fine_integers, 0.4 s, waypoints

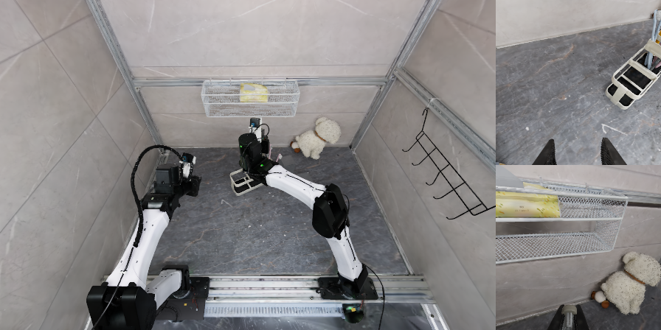R 507 3 334, 94 -33 -2, -33 -94 8, 9. L 337 269 242, 79 -20 -58, -26 -97 -1, 33. Camera -135 56 877, 65 1 -76, 0 -100 -1
50674,326,33438,20411,-2653,19695,906,33728,26947,24189,26717,-3552,13862,3324

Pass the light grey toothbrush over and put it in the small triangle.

51372,575,30960,20489,-2284,19265,0,33738,26944,24202,26713,-3554,13872,3426
